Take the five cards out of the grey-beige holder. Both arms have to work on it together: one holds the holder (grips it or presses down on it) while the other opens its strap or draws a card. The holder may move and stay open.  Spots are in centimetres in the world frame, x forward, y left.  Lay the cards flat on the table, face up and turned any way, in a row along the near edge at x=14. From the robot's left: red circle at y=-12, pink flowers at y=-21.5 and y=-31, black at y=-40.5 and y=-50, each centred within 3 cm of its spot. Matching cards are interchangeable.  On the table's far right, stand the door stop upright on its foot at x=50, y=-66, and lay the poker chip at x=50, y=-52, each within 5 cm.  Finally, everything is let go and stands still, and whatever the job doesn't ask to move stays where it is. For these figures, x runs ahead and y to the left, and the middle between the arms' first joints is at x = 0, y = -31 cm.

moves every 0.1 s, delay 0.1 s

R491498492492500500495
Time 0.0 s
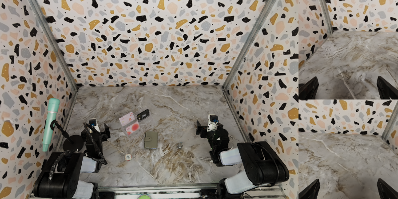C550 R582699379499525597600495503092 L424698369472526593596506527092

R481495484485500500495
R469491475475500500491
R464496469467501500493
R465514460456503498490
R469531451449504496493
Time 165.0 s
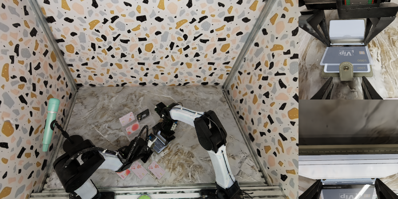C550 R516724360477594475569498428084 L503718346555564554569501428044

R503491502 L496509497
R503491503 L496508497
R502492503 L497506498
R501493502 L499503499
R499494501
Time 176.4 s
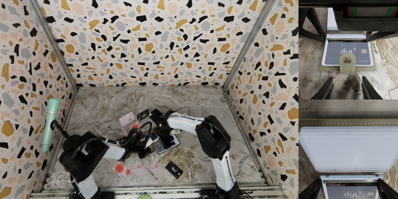C550 R521725358500600499544499410091 L503722348564570532545499411044

R501502497
R501502497
R501502497
R501502497
R501502497
R501502497
R501502497
R501502497
R501502497
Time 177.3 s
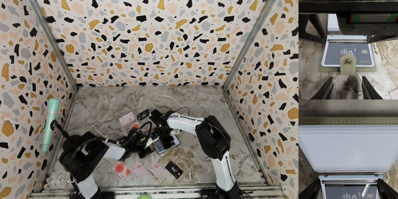C550 R520725358500600499544499410091 L504721348564569532545499411044

R501502497
R502497496
R502492495
R502492495
R503492494
R503495495
R502498495
R502499496
R501501496
R501501496
R501501497
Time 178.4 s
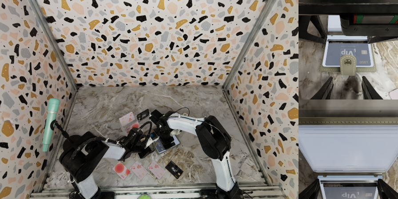C550 R521725357500600500544500410091 L504721348564569532545499411044

R502501496
R501501496
R501501496
R501501496
R501501496
R502501496
R501501496
R501501496
R502501496
R501501497
R502501496
R501501496499499500495
R501501496499499500495
R501501497499499500494
R501501498499499500494
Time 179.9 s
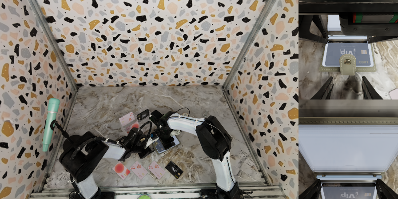C550 R521725357500600500544500410086 L503722348564570532545499411044

R501501498499500500494
R501501498499500500494
R501501498499500500495
R501501498499500500495
R501501498499500500507
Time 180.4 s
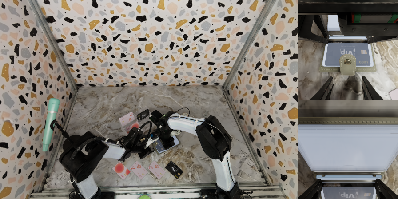C550 R521725357500600500544500410084 L503722348564570532545499411044

R501501498
R501501498
R501501498
R501501498
R501501498
R501501498
R501501498
R501501498
R501501498
R501501498
R501501498
R501501498
R502498500496499506500
R503494501493499512500
R505492502490499519500
R507490503488500523500
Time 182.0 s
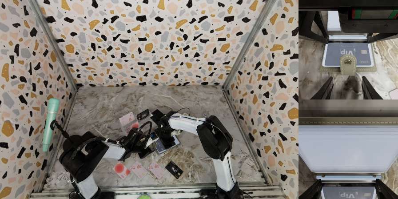C550 R521725357494600497545500411084 L503722348564570532545499411044

R508489503488499521500 L504498500502500497500
R509489503490499518500 L507496501504500493500
R507489503494499512500 L507496501504500493500
R503490502497499507500 L503500499502500495500
R501490502500499504500 L501504497
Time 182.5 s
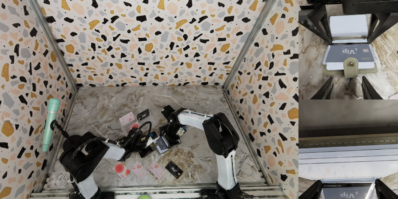C550 R523724357472595484545497411084 L505719349567565535545501411044

R501491503 L499506496
R501491503 L498508495
R501491503 L498509495
R501491503 L498508495
R500491503 L499506497
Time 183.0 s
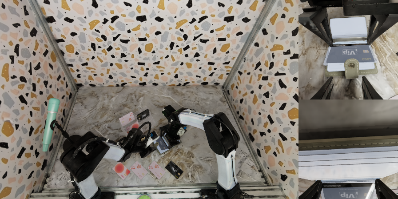C550 R524724357472594482545497411084 L505720349568564535545500411044

R500492504 L500502499
R499492504
R498493504
R497495504
R497497504
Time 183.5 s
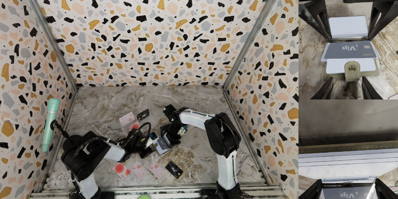C550 R524723357471594482545497411084 L505720349569564535545500411044

R498498503
R498499503
R498499503
R498498503
R498499503
R498499503
R499500502
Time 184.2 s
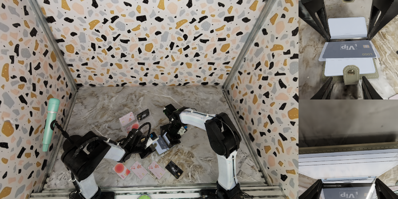C550 R524722357471594483545498411084 L505720349569564535545500411044

hold
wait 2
L507501503500499501500
L515502505500498501500
L519502509
L518500514501497500500
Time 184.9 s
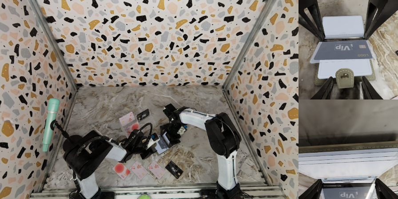C550 R524722358470594484545499411084 L508722348568565533544499410044

L511502514502496499500
L506505511502496499500
L502509507502497500500
L498513505501497501500
L496513503500497502500
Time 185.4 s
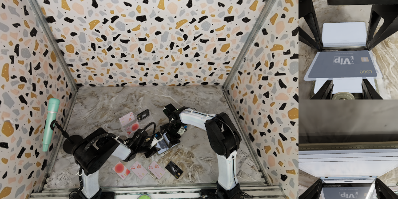C550 R524722358470594484545499411084 L512723351570562535545500411044

L494512501498497503500
R504499501501499496500 L493512499497497504500
R509497503503498493500 L492512498497497505500
R516496507505499489500 L492512498497497505500
R522496510506499487500 L492512498497497505500
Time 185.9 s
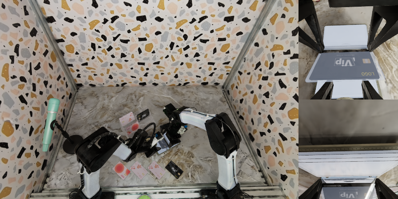C550 R524722359472595485545499411084 L513723352571561536545501411044

R527495512506499487500 L493512497497498504500
R531493513506499487500 L493512497497498504500
R534492514505499489500 L493512497497499504500
R536491515504499490500 L493511496497499504500
R536487515504499491500 L490501495496499504500
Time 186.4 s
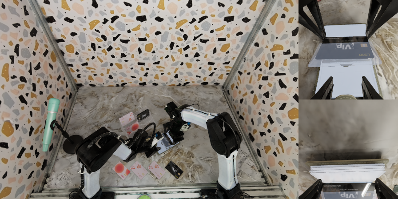C550 R532721363482598490546499411084 L513723352570561537546501411044

R535484514504499491500 L488490494496499505500
R541485496504494491500 L476476491496500505500
R548487478504489492500 L467464488497500504500
R547491449503483491500 L458453489499501502500
R542496433502480491500 L459443490503503498500
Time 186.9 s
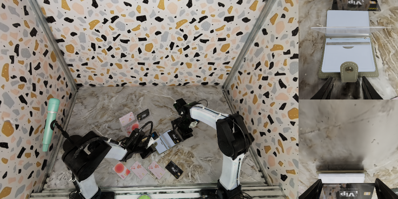C550 R545716363488599495549501413084 L503721348562571534550498414044

R532498427503478491500 L465445491504506496500
R524497427504477491500 L470453488504507496500
R521500435504480492500 L477463488503508496500
R524503442503485493500 L483466490504508496500
R524514457500492493500 L489468493505508495500
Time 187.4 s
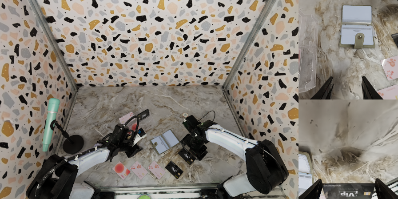C550 R556712335494600499568503427084 L485709344558574534553497415044

R521523467499495494500 L494467497507508494500
R515528480498497494500 L502467502509507492500
R510528489499497495500 L508467507511507491500
R505523498501498496500 L513467510512506491500
R504522500501498496500 L513467512512506491500
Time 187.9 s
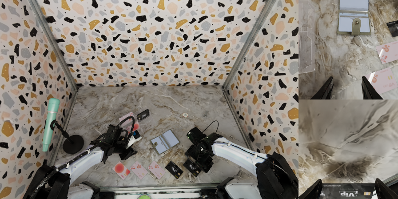C550 R561719324497600498571501430084 L479708339556578528551494414044

R505520499500498496500 L513467514513505490500
R506518497499498496500 L514466515513505490500
R506513497499498496500 L513468515513504491500
R506510496499498496500 L511475514510503493500
R507509495499499495500 L507485509507502495500
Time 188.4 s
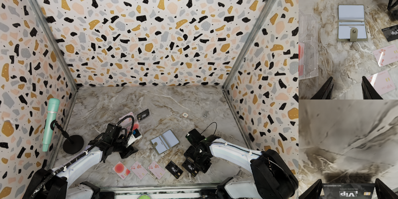C550 R560723325496600500572503430084 L482703341561573531548497412044

R508509494498499495500 L503495505503500498500
R508509493498499495500 L500499502
R508509493498499495500
R507507494498499496500 L499502500
R505504497499499497500 L499502499
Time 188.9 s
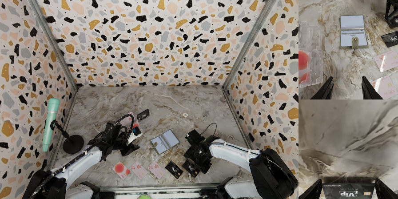C550 R561724325498600499572501431084 L483700343564569533546500411044

R502501500 L499502499
L499502499
L499502499
L499502499
L499502499
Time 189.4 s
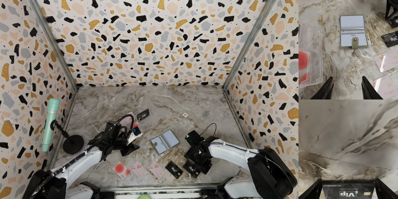C550 R562725324500600499572499431084 L483700343564569533546500411044

L499502499
R500500499500500500514 L499502499
R500500500500500500507 L499502499
R500500500500500500505 L499502499
L499502499
L499502499
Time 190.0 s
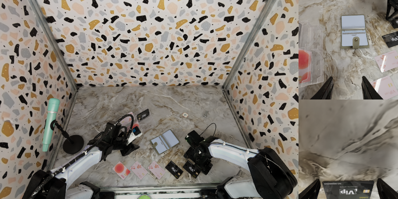C550 R562725324500600499573499431091 L483700343564569534547500412044

L500502499
R500494500 L500502499
R501488500 L500502499
R503479502 L499502499
R504469505 L500502499
R510460510 L500502499
R519455511 L500502499
R525457511 L499502499
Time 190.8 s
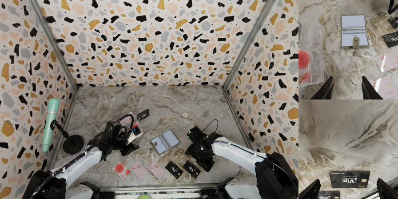C550 R563717327499600500572501431091 L483700343564569534547500412044

R528462509497499499500
R527470507497497499500
R524475506497497499500
R515483502498496499500
R508489500498497500500
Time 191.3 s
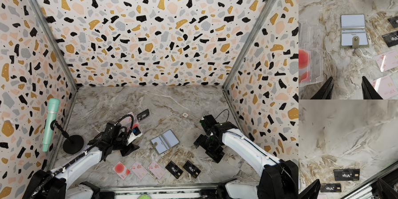C550 R573705332499600500571500430091 L483700343564569534547500412044

R503495498
R502496499
R501496501
R500495501
R500496502
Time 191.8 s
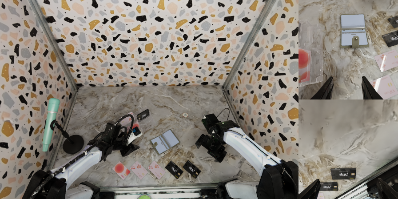C550 R574704332500600498573498432091 L483700343564570534547499412044

R499497501
hold
hold
hold
hold
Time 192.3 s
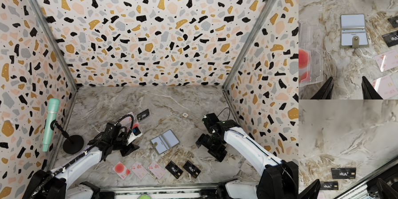C550 R574703332500600498573498431091 L483700343563570534547499412044

hold
hold
hold
hold
hold
hold
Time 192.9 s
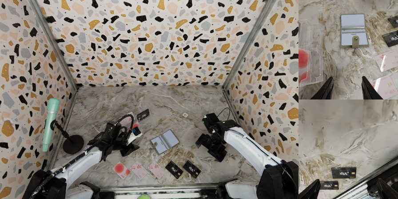C550 R574703332500600497573499431091 L483700343563570534547499412044

hold
hold
hold
hold
hold
